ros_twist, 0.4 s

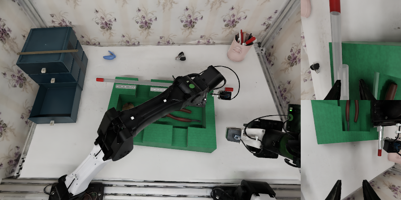R 183 -277 204, 51 20 -84, 86 -12 49, 32. L 385 -175 101, 50 -31 -81, -84 8 -54, 26. Camera 5 -5 748, 47 5 -88, 2 -100 -4

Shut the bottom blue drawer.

right_twist: {linear: {x: 0.000, y: 0.000, z: 0.000}, angular: {x: 0.00, y: 0.00, z: 0.00}}
right_gripper: {position: 0.032}
left_twist: {linear: {x: -0.026, y: 0.068, z: 0.075}, angular: {x: -0.03, y: 0.00, z: 0.05}}
left_gripper: {position: 0.025}
